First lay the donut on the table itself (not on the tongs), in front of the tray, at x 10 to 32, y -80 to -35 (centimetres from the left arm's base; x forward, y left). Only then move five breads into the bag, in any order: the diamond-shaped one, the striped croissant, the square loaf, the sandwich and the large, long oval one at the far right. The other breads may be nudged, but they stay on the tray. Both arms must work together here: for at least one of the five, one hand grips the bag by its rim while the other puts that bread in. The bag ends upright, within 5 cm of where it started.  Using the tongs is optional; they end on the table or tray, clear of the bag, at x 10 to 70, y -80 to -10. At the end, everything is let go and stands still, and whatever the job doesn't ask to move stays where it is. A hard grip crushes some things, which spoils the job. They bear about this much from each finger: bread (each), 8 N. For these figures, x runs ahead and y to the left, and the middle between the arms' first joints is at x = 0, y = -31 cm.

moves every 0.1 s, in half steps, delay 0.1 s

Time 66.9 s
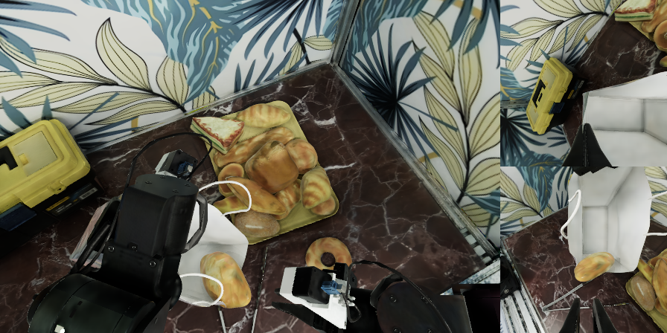C563 R507620260415549518525507597011 L456609290460565565575564483002

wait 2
R495500502485512499500
R492502503469522501500
R483504503452532499500
R477496502443538499500
R472486502439540502500
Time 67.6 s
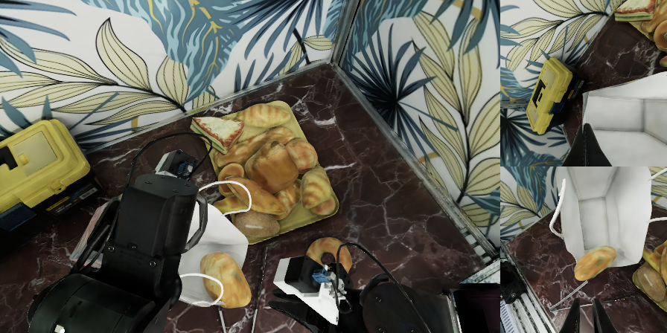C563 R506622260417553519534520592011 L456609290460565565575564483002

R472484502439542502500
R474488499440542500500
R472490498440540500500
R470486497444536502500
R466484497448532502500
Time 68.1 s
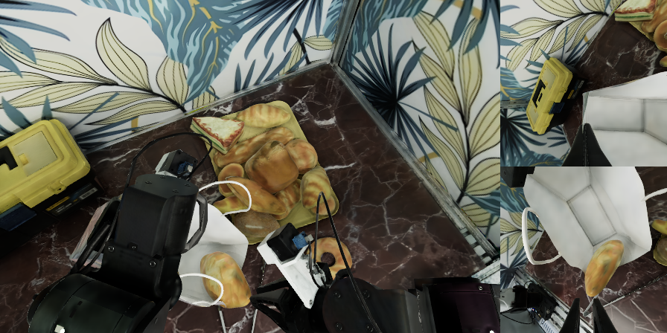C563 R499621260422560518554549569011 L456609290460565565575564483002

R460490501463524504500
R452500504475516506500
R459518507487510505500
R463522509492506503500
R480520506
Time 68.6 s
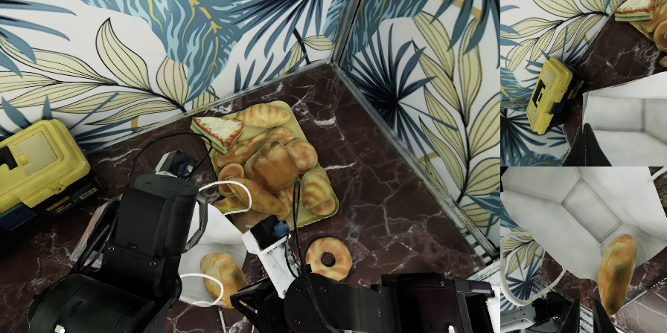C563 R493623260424563516561560552011 L456609290460565565575564483002

R495520502
R503518499
R508512497
R510502498499502502500
R510498498
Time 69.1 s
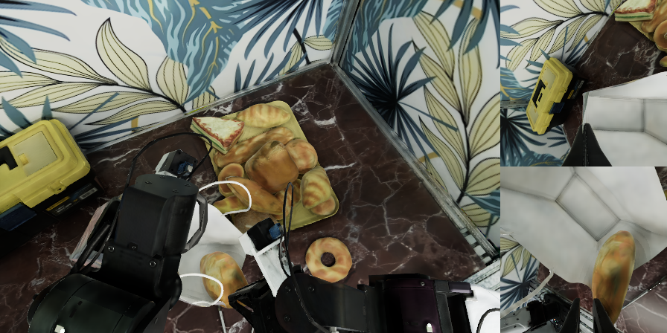C563 R492628260425564516562560550011 L456609290460565565575564483002

R507498499
R506500501
R504498502
R502496501
R502496501
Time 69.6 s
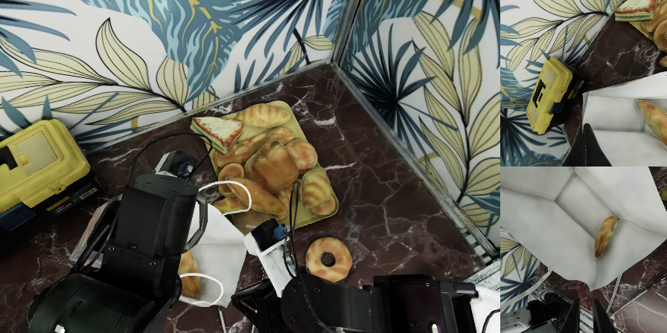C563 R493628260425564516562561549011 L456609290460565565575564483002

R502496501
R502496501
hold
hold
hold
hold
